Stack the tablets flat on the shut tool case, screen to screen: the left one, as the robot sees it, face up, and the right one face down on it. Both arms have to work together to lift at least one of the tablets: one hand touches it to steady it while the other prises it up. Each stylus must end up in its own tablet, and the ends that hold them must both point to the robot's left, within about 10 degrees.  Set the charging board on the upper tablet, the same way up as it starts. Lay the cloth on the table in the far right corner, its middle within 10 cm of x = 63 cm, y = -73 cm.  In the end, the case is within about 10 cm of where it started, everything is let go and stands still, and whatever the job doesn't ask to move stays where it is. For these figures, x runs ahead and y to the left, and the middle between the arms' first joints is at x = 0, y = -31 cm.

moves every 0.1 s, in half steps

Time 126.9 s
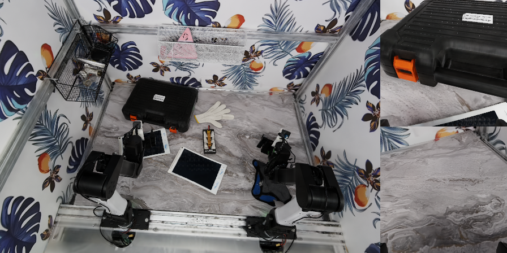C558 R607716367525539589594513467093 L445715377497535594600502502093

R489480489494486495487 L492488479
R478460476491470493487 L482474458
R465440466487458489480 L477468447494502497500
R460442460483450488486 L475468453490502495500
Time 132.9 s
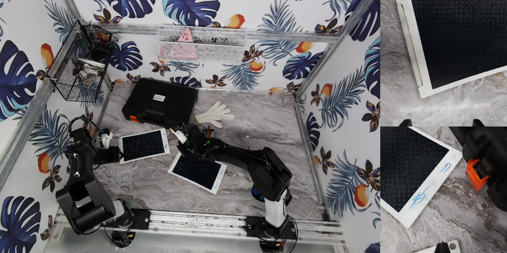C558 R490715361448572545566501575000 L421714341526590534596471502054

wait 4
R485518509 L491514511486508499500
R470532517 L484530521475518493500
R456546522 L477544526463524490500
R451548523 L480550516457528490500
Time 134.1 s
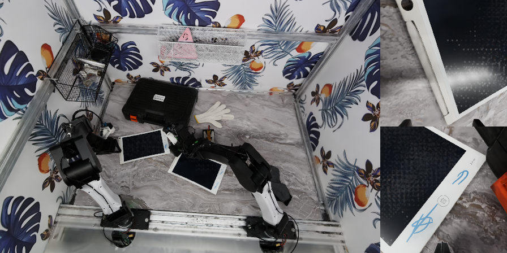C558 R479728365448574542564501577000 L414725351537593505593463495054

R482514514504504504500 L511534475480512498500
R489512511504504502500 L512530477486508501500
R493506507 L510522481490506501500
R495506508 L510522483492504501500
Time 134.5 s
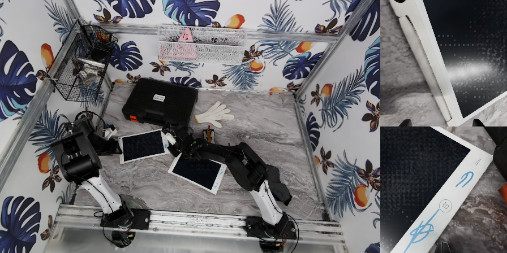C558 R478731366448574542564501577000 L414728350538593501592462493054

R495506508504504504500 L510528481490504501500
R495504508504504504500 L512528479490504499500
R497510508 L512528477488504499500
R499514506 L512526477490502499500
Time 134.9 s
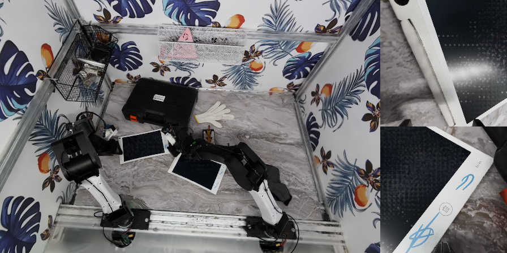C558 R477731366447573543564501577000 L414730351538593501592462493054

R498518504 L512526477490502499500
R500520504 L514528477490502499500
R500516502 L514524477490502499500
R502512502 L514520477490502499500
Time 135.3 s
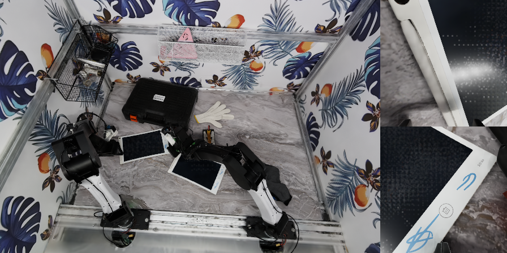C558 R477733366447573543564501577000 L414731351538593501592463493054

R502508502 L514516477490502499500
R502508500 L512516477490502499500
R504510500 L512514477488502499500
R504510500 L512514477488502499500
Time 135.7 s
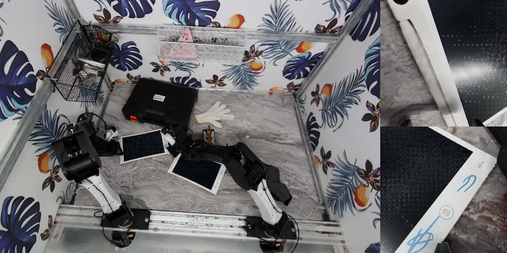C558 R476733367446572544564501577000 L414732351537593501593463492054

R504510500 L512512477490502499500
R506510499 L512512477490502499500
R506510499 L512512477490502499500
R504508496 L512514477490502499500
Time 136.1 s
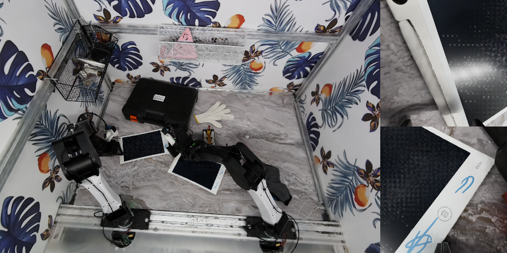C558 R476733367446571545565501576000 L414732351537593501593463492054

R504508496 L512514477490502499500
R504508496 L512512477490502499500
R504508496 L512512477490502497500
R504508496 L512512477490502497500
R504508496 L512512477490502497500
R504508496 L512512477490502497500
R504508496 L512512477490502497500
R504508496 L512512477490500497500
R504506496 L512512477490502497500
R504506496 L512512477490502497500
R504506496 L512512477490502497500
R504506496 L512512477490502497500
R504506496 L512512477490502497500
R504506496 L512512477490502497500
R504506496 L512512477490500497500
R493500493 L514512477490502497500
R479496488498498500500 L516512478490502497500
R467492485498496502500 L516510478490502495500
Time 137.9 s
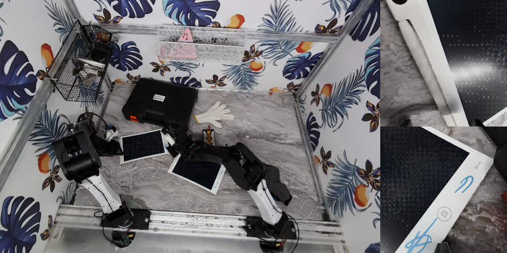C558 R476733367447572546566500575000 L414732351537593501593463492054

R457490484498494504500 L518510478490502495500
R448488481499492506500 L524508478491502493500
R442486480499492510500 L530504479491502489500
R449498471495490508500 L540500478489502485500
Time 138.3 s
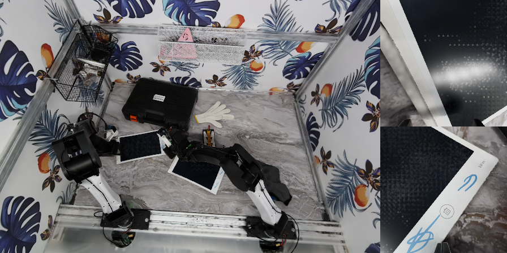C558 R472733365447572545565500576000 L414732351537593501593463492054

R459508468491488505500 L548496479490504483500
R469516465489488505500 L550494479492504481500
R471516467489488505500 L546494478492502481500
R470524461488486503500 L550492479492502479500
R470528455486486503500 L554490479492502477500
R471532451484484502500 L556490479492502477500
R469536449484484502500 L560488480492502475500
R470540443482482500500 L562486480493502473500
R470544439480480500500 L566486480493502473500
R468548437480480500500 L568484481493502471500
R468546439480480500500 L568484481493502471500
R468544439480480500500 L568484481493502471500
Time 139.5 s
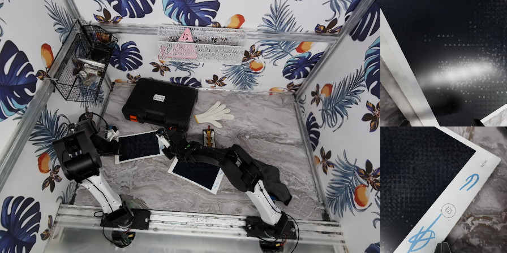C558 R471733364447573544565500576000 L415732350537593500592463491054

R468546439480480500500 L568484481493502471500
R468546439480480500500 L568484481493502471500
R468546439480480500500 L568484481493502471500
R468546439480480500500 L568484479491502471500
R468544439482480502500 L568484481493502471500
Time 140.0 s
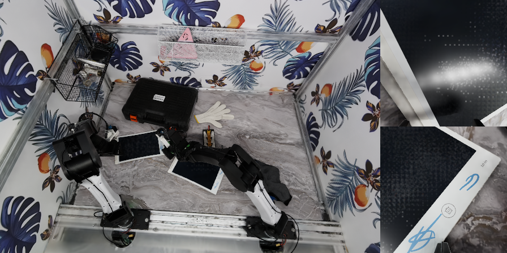C558 R471733364448573544565500576000 L415732350537593500592463491054

R468544439482480502500 L568484481493502471500
R473550433482482500500 L563474492495500473500
R479558428480484498500 L560466506499500474500
R481558428480484498500 L559456512504498476500
R479556430480482496500 L561448516510498477500
R479554430480482496500 L561448516526494477500
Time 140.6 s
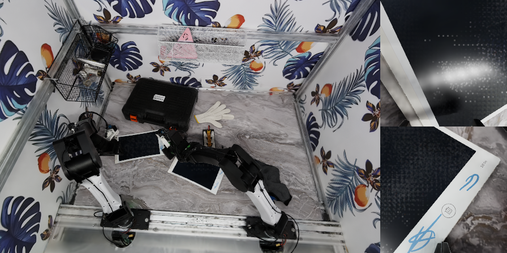C558 R471733364447572545565501576000 L415731351537593501593464492054

R479556430480482496500 L559444518542492478500
R479556430480482496500 L561446514553492477500
R479556430480482494500 L561448516557490472500
R479556430480480494500 L559454516557492470500
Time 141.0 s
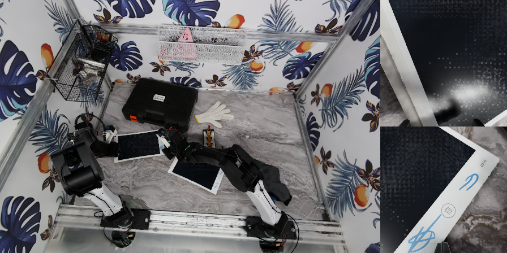C558 R471733364447572545565501576000 L416728350532592522595470491054

R479556430480482494500 L559456518559494470500
R479556430480482494500 L559454518559498470500
R479556430480480494500 L558452520561500470500
R479556430480480494500 L559454516559498470500
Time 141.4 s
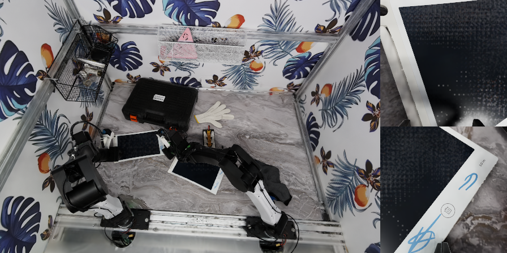C558 R471733364447572545565501576000 L416727350529585544596472490054

R479556430480480494500 L559456512557498470500
R479556430480482494500 L559454512543494468500
R479556430480482494500 L559454516530492465500
R479556430480482494500 L559454516518490462500
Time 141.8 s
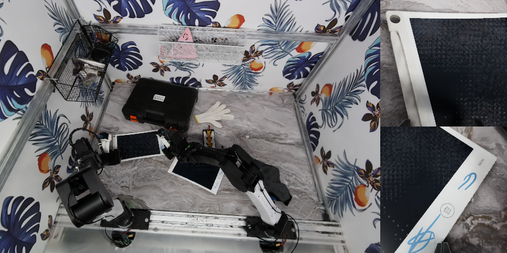C558 R471733364447572545565501576000 L417725349525577559596472496054

R479556430480480494500 L559456514514490461500
R479556430480480494500 L561454512512484463500
R479556430480480494500 L561454512512478463500
R479556430480482494500 L565456511510474463500
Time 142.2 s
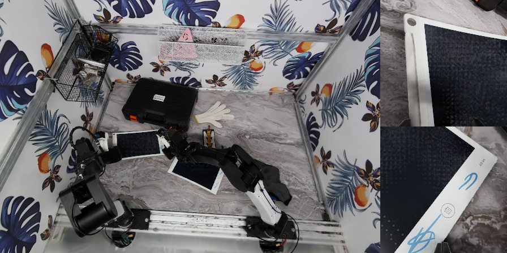C558 R471733364447572545566501575000 L417720351519572566594466510054

R481556430480482494500 L570462507508474461500
R481556430480480494500 L574462499507484454500
R481556430480480494500 L577460492505496448500
R481558430480480494500 L579460490504502442500
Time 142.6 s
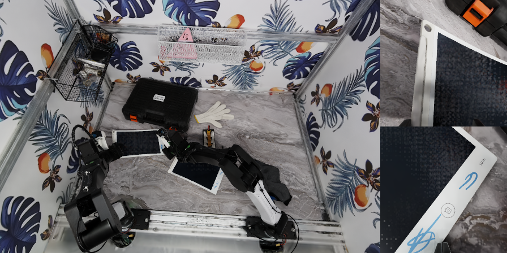C558 R471733364447572546566500575000 L418714353512568572588459524054

R481558430479482494500 L580458488502506440500
R483558430479482494500 L583454490504508438500
R483560432479482494500 L583448492506510438500
R483560432479482494500 L581444496510512443500
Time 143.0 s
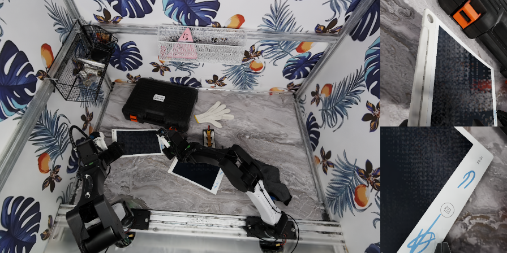C558 R471733364448572546566500575000 L424711351522565573578444527054

R483560432479482494500 L570442501511512449500
R492564437479484492500 L541436512517504466500
R498566440479486488500 L524432520522498478500
R504570442479488486500 L518430524524496484500
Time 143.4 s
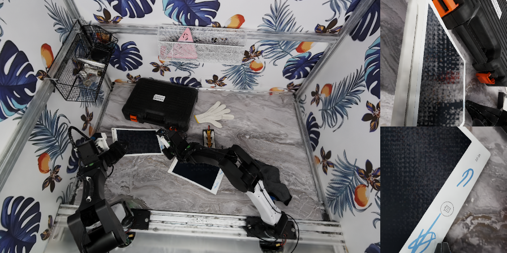C558 R471733364447572546566500575000 L430706351533558574567430526054

R511572447479490484500 L514432525525498490500
R511566453481490486500 L508442525525498494488
R512560459483492486500 L504452524522498498488
R512554465485494486500 L502458524520498500485
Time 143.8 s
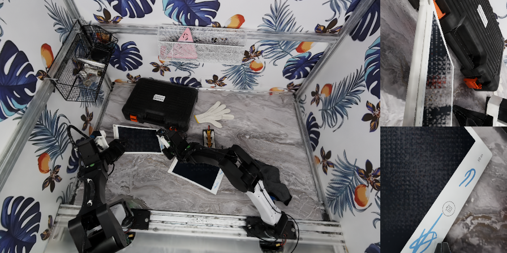C558 R471733364447572546566500575000 L431702353533554578563426524041

R513550471487496489500 L500462522520498502491
R514544477489498489500 L498466522520496504487
R514538483491498489500 L496468522520496506492
R513530487493498491500 L494470518518496506484
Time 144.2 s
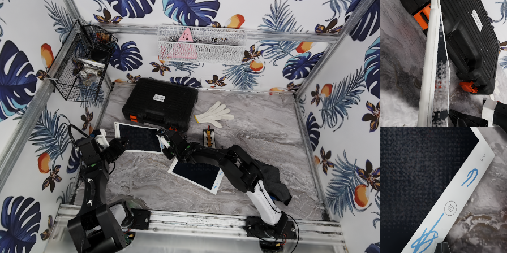C558 R471733364447572546566500575000 L431701354533551580563425522025

R511526487495498493500 L494470516516498506487
R509520489494498495500 L495472514514498505493
R507514493496498498500 L495474512514498505500
R505510494 L495474512514498505500
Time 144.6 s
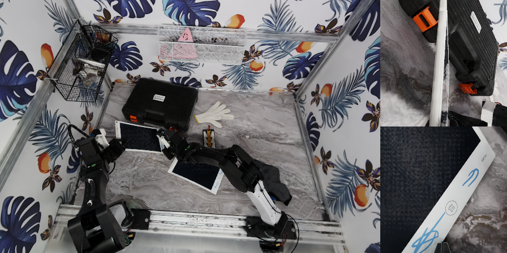C558 R471733364447571546566500575000 L431701355532550580563425521015

R504504496498498500500 L495474512514498505500
R504504496 L495476510512498505500
R504504496 L497482508508498503486
R506504497 L498490504504500502486
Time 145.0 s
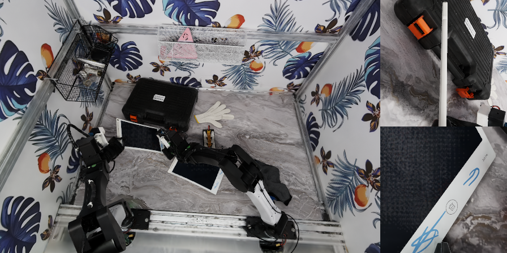C558 R471733364447571546566500575000 L431698356531547583564425518005

R506504497 L498496502
R504504496
R504506496
R504504496
R504504496
R504504496
R504502498
R502502496
R502502496
R502502496
R504502498
R516476502 L493490487502502498497
R528448505 L485482472
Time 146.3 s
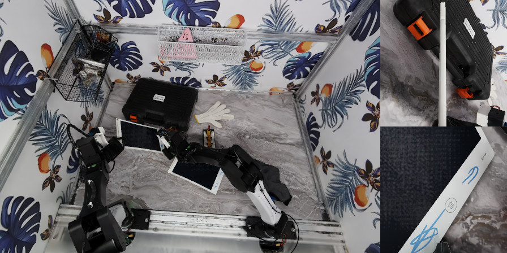C558 R472733364447572545565500576000 L430698355531547583564425518005

R524448500 L487482473
R533428507 L489472469505502492497
R535408514505500507500 L491464467508506485496
R522410516509500509500 L495468473507506487496
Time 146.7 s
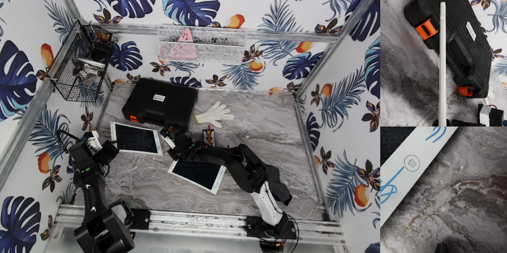C558 R480733361453579539565501576000 L425696351530546584560423520005

R518398524513500513500 L500464476510508481496
R509390527518500520500 L508464477513510475496
R509386527518498520500 L507462475513508471496
R493388527520498522500 L508466481512508479496
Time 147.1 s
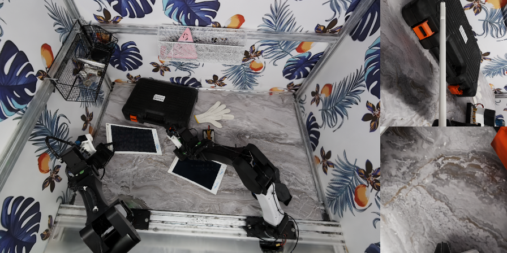C558 R487730360455581537566501576000 L423693348534540585553417518005

R489388533522498522500 L514466483510510479496
R489398529522500522500 L514468485510510481496
R493402527520500522500 L509470487510508481496
R491402531520500522500 L509474487510506483497
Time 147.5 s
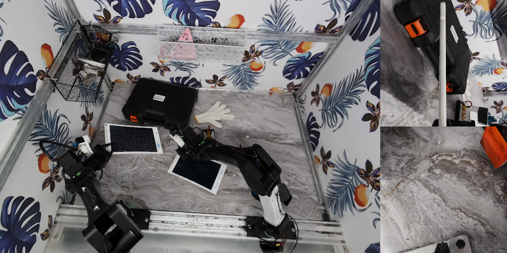C558 R490728359455581537565501576000 L423691346537535586547413515005

R488400535522500522500 L509476487508506483496
R487400533522500522500 L509478487506506480496
R487400531522498522500 L509478487506506480496
R485402531522498522500 L509478489506506482496
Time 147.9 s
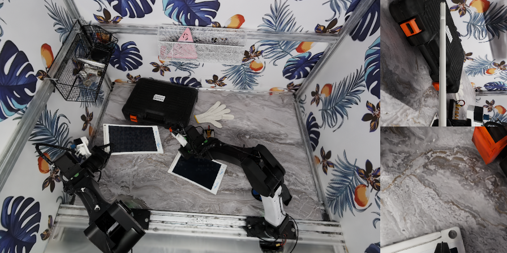C558 R493726359455581537565502576000 L423689344540531586542410513005

R479404534522500522500 L511480493506506484496
R475410534522500522500 L511484495505506488496
R473412533522500520500 L511486495503506490496
R473412531522500520500 L508488497503504490496
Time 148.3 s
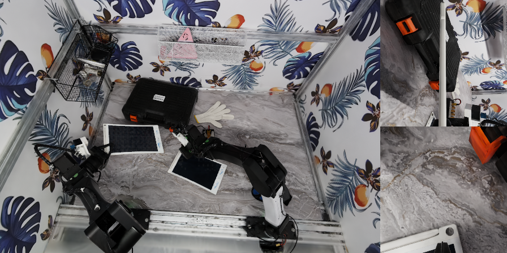C558 R494725359454581537565502576000 L423688344541529586540409512005

R473412533522500520500 L508488497503504492496
R473418531520500520500 L506490497503504492496
R475434530518500518500 L504492498
R480458522513500513500 L502496498
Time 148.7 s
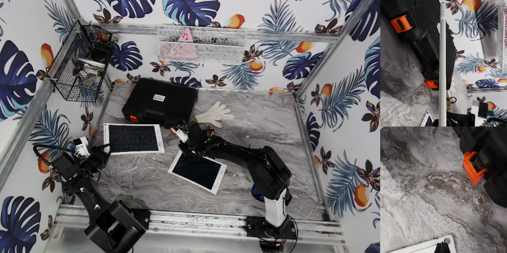C558 R492717361450575542565501576000 L424687344543527586538408510005

R488480515507500507500
R495494506
hold
hold
